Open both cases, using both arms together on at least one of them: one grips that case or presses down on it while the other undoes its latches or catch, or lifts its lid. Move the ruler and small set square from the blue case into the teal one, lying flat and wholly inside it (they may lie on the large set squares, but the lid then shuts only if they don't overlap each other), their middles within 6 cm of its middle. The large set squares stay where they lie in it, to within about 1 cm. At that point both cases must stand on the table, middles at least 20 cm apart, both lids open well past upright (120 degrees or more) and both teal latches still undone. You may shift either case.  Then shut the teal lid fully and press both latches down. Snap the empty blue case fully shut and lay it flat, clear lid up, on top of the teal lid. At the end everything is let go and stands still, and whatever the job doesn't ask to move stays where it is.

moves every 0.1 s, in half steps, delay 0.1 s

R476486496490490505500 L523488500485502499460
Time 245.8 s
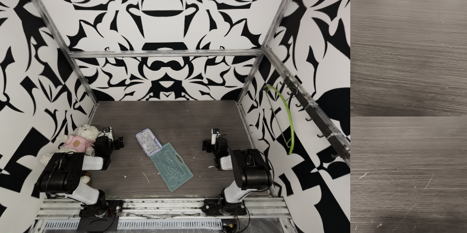C552 R554714370495553584600501505089 L401709374490547588599499512089

R455472491478480507500 L547476499471502498460
R436454491471470511500 L565458501461502497460
R422448488468464512500 L566452499455498495470
R416468473459462514500 L558474484446496498479
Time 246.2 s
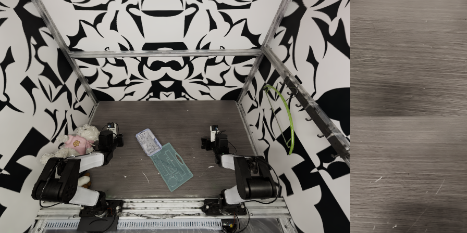C552 R550707371488558581599504512089 L410703376495555583600499507034

R415486458451460513500 L555496468437494499493
R416484454451460513500 L555500462434494501500
R416472456453460513500 L555498464434494501500
R416466456455460514500 L553498463434494501500
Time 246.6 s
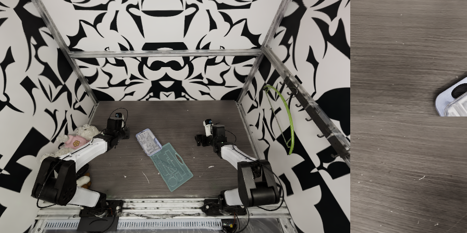C552 R538701370471570565595514528089 L422695378498573569600498506021

R416468456455460514500 L552494461435494503500
R423476454456460512500 L548492459438496502500
R432484453458464511500 L544492458444496502500
R444484455463470508500 L535496455451496502500
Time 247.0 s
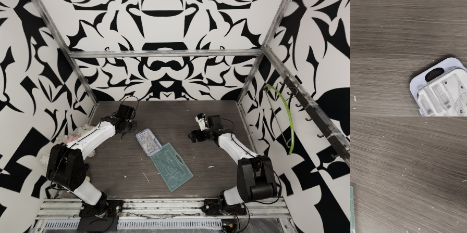C552 R527694368456577547588526540089 L433691379498588548600499506021

R459490460472478507500 L519504456461496502500
R465490467477480507500 L516502461468498502500
R467488472481482506500 L515500469472498501500
R467484478484482505500 L520492479477500500500
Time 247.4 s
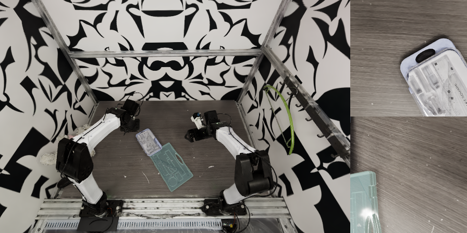C552 R521692365450581531583534544089 L437690375498595532600500507021

R469482481487484506500 L521492482479500499500
R472484482487484506500 L517494481480500502500
R472486482487486506500 L517496481480498502500
R472486484487486506500 L517496482480498502500
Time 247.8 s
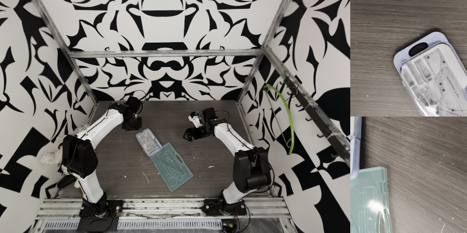C552 R518691364447581526580537546089 L440688375499596527600500506021

R474486485489486507500 L515496482483498500500
R479488487492488506500 L508498482487498502500
R484490486494490504500 L502500482489498502500
R486492487497492503500 L501502484491500501500
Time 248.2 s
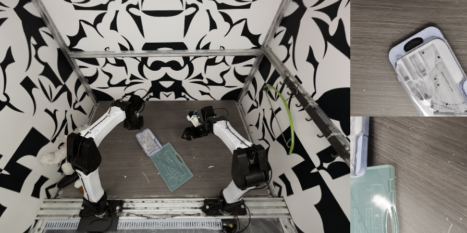C552 R516690363446581521578540547089 L442688375499598522600500506021

R486492491497492503500 L502500488493500502500
R488490492497494503500 L501500490493500502500
R488490492497494503500 L501500490
R487490494499494504500 L503500492
